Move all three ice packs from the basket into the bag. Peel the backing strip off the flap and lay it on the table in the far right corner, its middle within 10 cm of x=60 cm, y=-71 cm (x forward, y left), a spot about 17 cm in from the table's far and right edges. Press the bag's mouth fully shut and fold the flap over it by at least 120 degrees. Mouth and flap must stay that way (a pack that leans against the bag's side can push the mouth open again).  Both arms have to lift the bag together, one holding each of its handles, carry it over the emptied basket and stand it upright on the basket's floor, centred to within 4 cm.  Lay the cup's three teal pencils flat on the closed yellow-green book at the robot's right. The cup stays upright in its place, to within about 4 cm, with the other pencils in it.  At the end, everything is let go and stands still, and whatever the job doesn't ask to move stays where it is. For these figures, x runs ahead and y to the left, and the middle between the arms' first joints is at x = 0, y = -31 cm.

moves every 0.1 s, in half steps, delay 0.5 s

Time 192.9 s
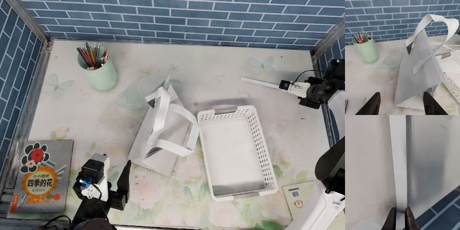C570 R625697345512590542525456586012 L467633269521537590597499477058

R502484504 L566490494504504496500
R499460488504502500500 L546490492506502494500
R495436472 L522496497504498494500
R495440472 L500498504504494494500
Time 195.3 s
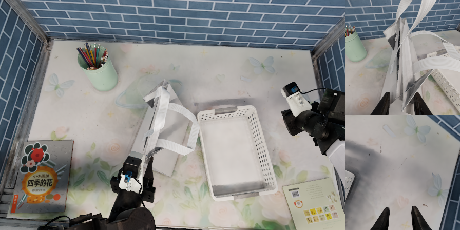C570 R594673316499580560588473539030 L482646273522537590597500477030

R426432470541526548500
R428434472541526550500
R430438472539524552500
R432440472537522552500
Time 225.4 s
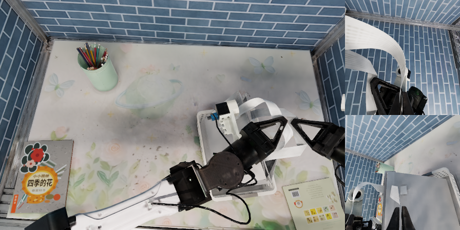C570 R570625291441543568564577506003 L559611288578491561485401504003

R494512500 L502510500
R494504500
R494504500
R494504500
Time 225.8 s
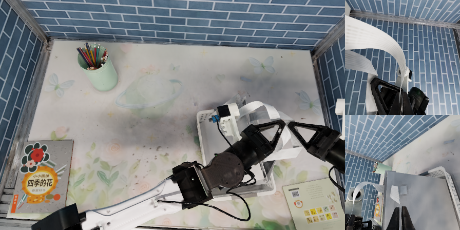C570 R571630291442543569564576506003 L560617288579492561487401504003

R498510500496500504540 L502498502498500496540
R502518500495502510540 L502498502498500496540
R514540501485506527537 L504504498502502504540
R532560506476512541512 L512522491505504518519
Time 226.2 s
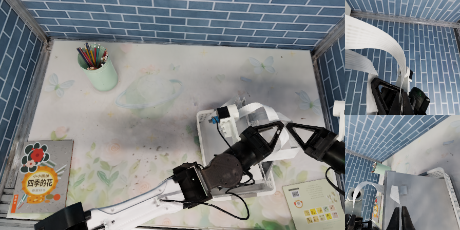C570 R571632291442542570565576508003 L561619288579491561487401503003

R541574510469514552506 L515530489505504526511
R539580514465512558500 L517538489506504530500
R531578514465510560500 L517538489508504532500
R527574513465510560500 L519536487508504532500
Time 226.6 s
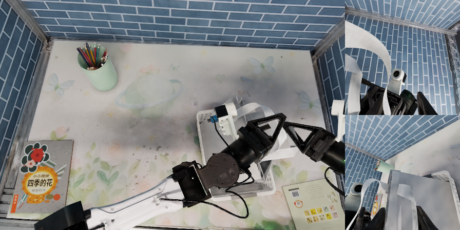C570 R569631291437537568564575518045 L559614290577484562475403506045

R525552513468512546500 L505536476508504532500
R523532515472514532500 L490536466508504532500
R548514530473530521500 L467534448508506534500
R572516542473546517500 L452534432508506534500
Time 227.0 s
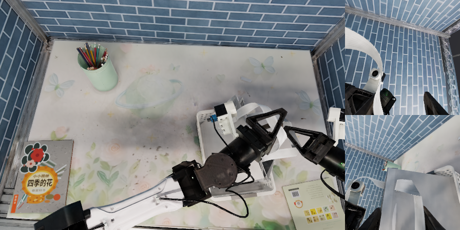C570 R572639291430525567547586517053 L558612290575481563471405507059

R587520547471558518500 L450536431508506534500
R589516551471560516500 L460536432508506532500
R585512552475560515500 L475536435510508532500
R572510542475550515500 L491540448510508534500
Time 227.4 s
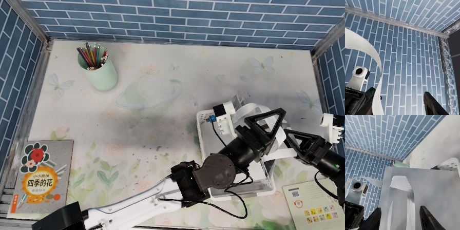C570 R573644291425514565532593516053 L556611289575481563470405507059

R558516531475542517500 L495544452510508534500
R547518526475534517500 L498546454510508534500
R541522522475532517500 L495546452510508534500
R539524520475530519500 L498544454510508534500
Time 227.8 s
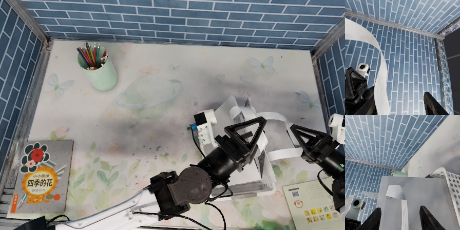C570 R580645294435513575532594511053 L545610284574481565470405507059

R537524518475528519500 L500544456510508534500
R533524516477526517500 L502544458510508534500
R527522515479522515500 L502544458510508536500
R521520511483518513500 L502544458510508534500
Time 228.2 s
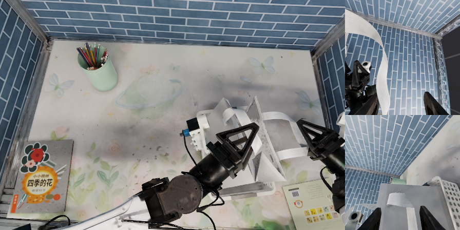C570 R584643297440513579533594509053 L541609281574481565470405507059

R517516509486512509500 L506544462510508534500
R510514505490508507500 L510546465510508536500
R504510502494504504500 L514544469510508536500
R502502500 L514546469510508536500
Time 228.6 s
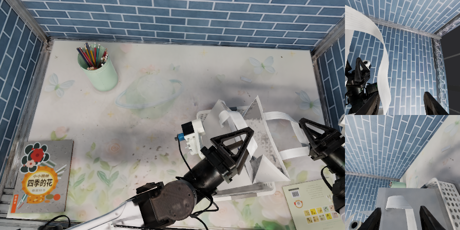C570 R586644298445515582530595503053 L539609278574481565469405507059

L514546469510510536500
L514546469510510536500
L517546473510508534500
L517544479508508532500
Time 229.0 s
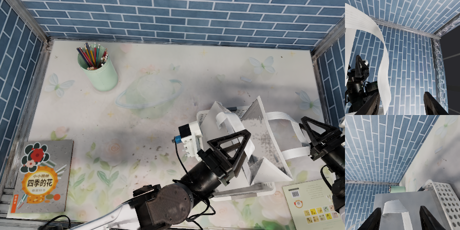C570 R589646299450518585526596496053 L537609277573481565469405507059

L515544489505506528500
L508542498503502524500
L504540508501498520500
L503534510499496514500
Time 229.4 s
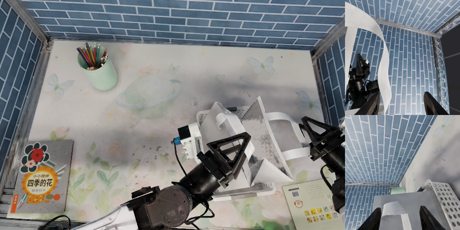C570 R589647299450518585525597494053 L537609275575482564472404506059

L501522510498496508500
L500512506
L500508506
L500506504
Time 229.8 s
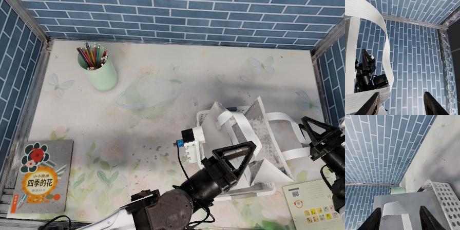C570 R589647299450518585525597494053 L539611272579486560479402504059

L500504504
L500504504
L500504504
L500504502
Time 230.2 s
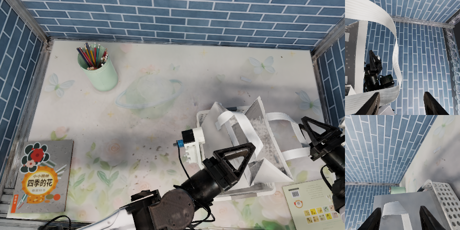C570 R589647299450518585526597494053 L540613272579490560484401504059

L502504502
L502504502
hold
hold
hold
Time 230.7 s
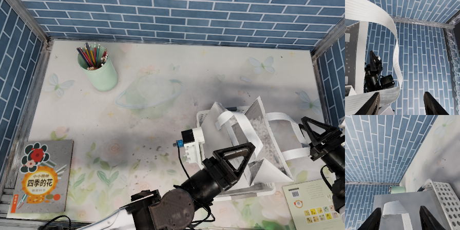C570 R589646299450518585526596495053 L539613272579490560485401504059

hold
hold
L486524497500496498484
L474552495500494498484
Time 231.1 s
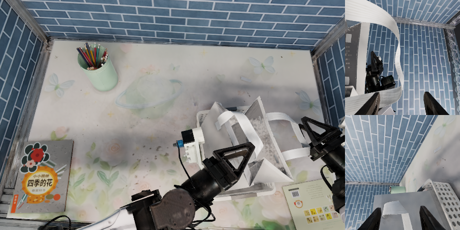C570 R589646299450518585526596495053 L540614273579490561485401504059

L474552495500492500491
L470546496502490496483
L468536494504490492483
L472532493504492492491
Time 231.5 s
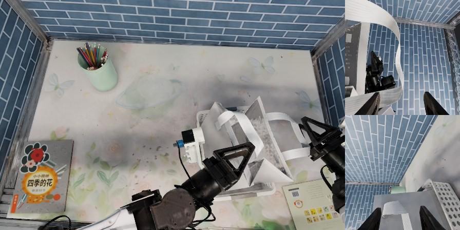C570 R589646299450518585526596495053 L540615273579490561485401504056

L474542499504490494482
L476546499504490492482
L480536499504492494491
L507524514504494496500
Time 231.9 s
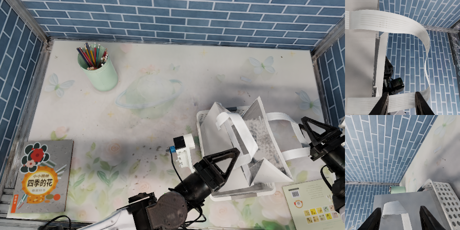C570 R589646299450518585526596495053 L535626272576493564487401505032

L529506526506494492500
L546498534506496492500
L552490533506498494500
L542478532506498494500
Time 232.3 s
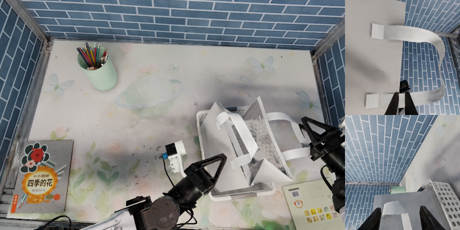C570 R589646299450518585526596495053 L531637272573493568486401504009

L536472530506498494500
L532476528
L531484526
L533488526
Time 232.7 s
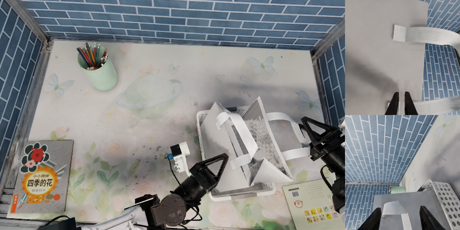C570 R589646299450518585526596495053 L535643274572493569486401504009

L533492526
L531496524
L529498522
L521500511500502506500
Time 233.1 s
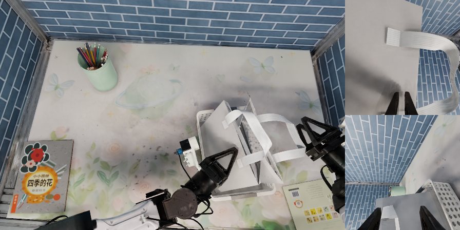C570 R589646299450518585526596495053 L541641278571490570483402503009

L510502501500504506500
L494502492500504506500
L481502485500504506500
L465486476500504506516
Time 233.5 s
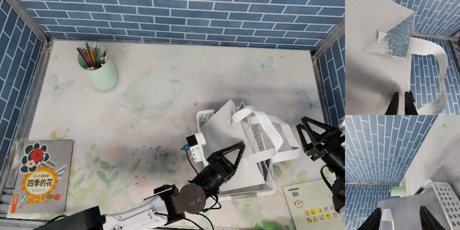C570 R589646299450518585526596495053 L545640281570488570481402502009

L452452468502504500516
L446408461506504494536
L444392459506502494528
L485386451504502498514
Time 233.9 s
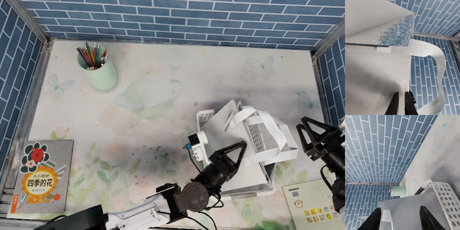C570 R589646299450518585526596495053 L546642281570490570483402503009

L525390449
L534428466500500508500
L519462485501498510500
L498492500501496512500
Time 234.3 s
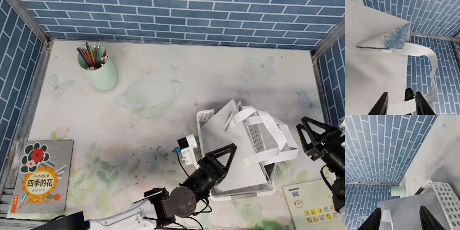C570 R589646299450518585526596495053 L538638278571490570484401503044

L492490506502496508500
L494482504
L494478504
L494476502
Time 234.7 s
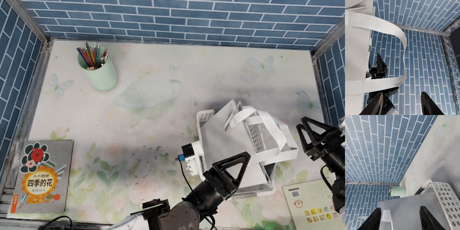C570 R589646299450518585526596495053 L541623269573487568479402503051

L494474502
L496478502
L498488504
hold
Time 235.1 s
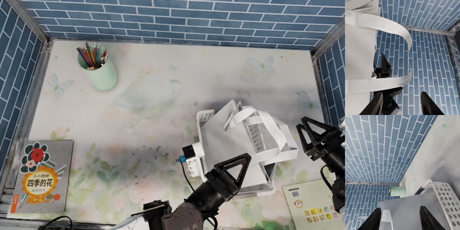C570 R589646299450518585526596495053 L541625269572491568484401504051

hold
hold
hold
R497472510508498492500 L481508521501496514500
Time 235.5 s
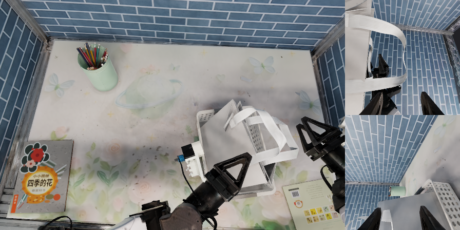C570 R589646299450518585526596495053 L541622269572489568484401502051

R495444520515496481500 L462516544503494526500
R495438522517496479500 L458516546505494528500
R489426525521496475500 L454522544506496534494
R483426521521498473500 L458540536504498542494
R483434521519498475500 L464550530502500542500
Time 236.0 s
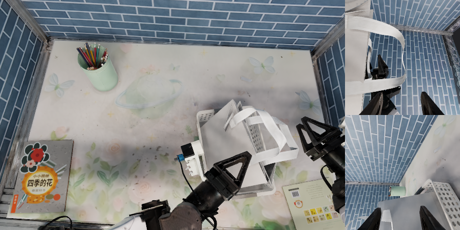C570 R589646299450518585526596495053 L540622270572490569484401502051

R479428519519500473500 L458556532500500544500
R475428519519500473500 L454558535500500546500
R473432517519500475500 L454558533498500544500
R467430516519502475500 L450556533498500544492
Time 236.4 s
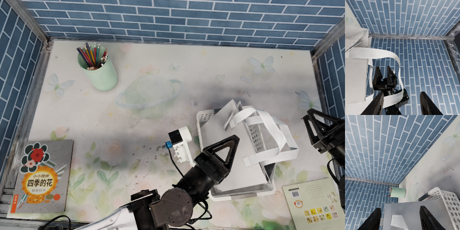C570 R588637302449515585535594505053 L533620279568494573494400498048

R461432514519502475500 L450556531498502544492
R459432514519502475500 L452554531498502542500
R452432511521502475500 L448552533496500542500
R450434509521504475500 L448552531496500544500
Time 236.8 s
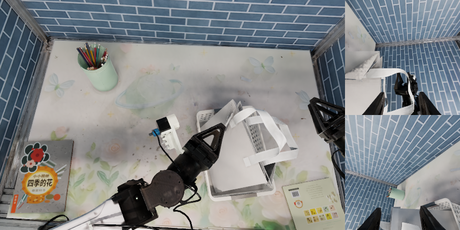C570 R584625305449512585546587516053 L525622287565504576511401496046

R446440507521502477500 L448546531496502542500
R444442507521504477495 L446536531496502540492
R440446505521504477495 L444526533498502538492
R440450503521504477500 L448522531498502538500
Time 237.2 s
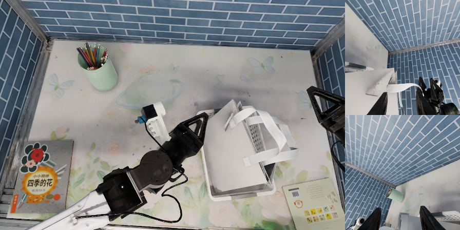C570 R577614308447509585556579526053 L516626294560515578529404496039

R436454499521504477500 L446524531496502538500
R434458500523504477500 L444526531496502538500
R434462498523504479500 L443528529494500538500
R434470498521504479500 L439530529494500538493
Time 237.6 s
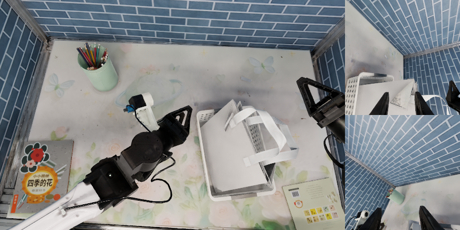C570 R566604308445506584563569536050 L507632301554528579548412499033

R432476498523504479500 L439530529492502540493
R434478496523504481500 L441532529492502538500
R432482494523504481500 L440534531490502541500
R432484494523504481500 L442540531488502541500
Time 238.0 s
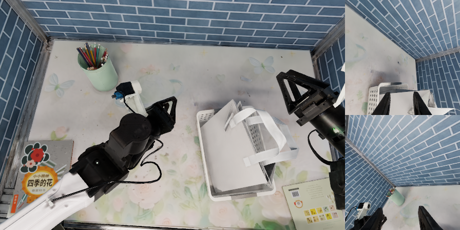C570 R553598308442503582568557546049 L497634308546537580562422501031

R434488494523504481500 L442546531486502541500
R434496494523504483500 L440552531484502541493
R432504496523504483500 L438554531484502541493
R434514500519504483500 L440550531484502541500
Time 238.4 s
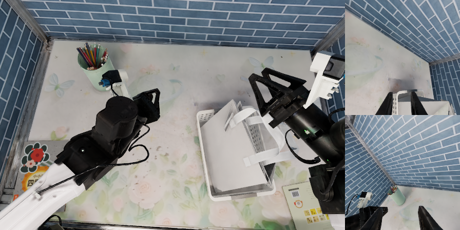C570 R539596306439502579571546553049 L486634314537545581574433503025

R432530502517506481500 L438546531484504541500
R430542504513506481500 L436544531482504541500
R430546502513506481500 L433544530482502539500
R432546500513508481500 L433544528482502539500
